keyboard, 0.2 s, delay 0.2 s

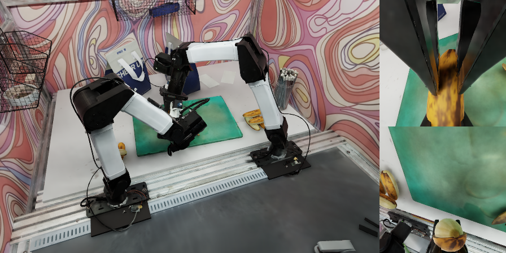R -90 589 727, -30 88 -36, 90 39 20, 15. L -99 624 698, -37 38 85, 90 38 22, 24. Camera 709, -1 67 74, 100 1 0

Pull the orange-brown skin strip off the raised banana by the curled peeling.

R> d4 r11 w9 x2 L> x2
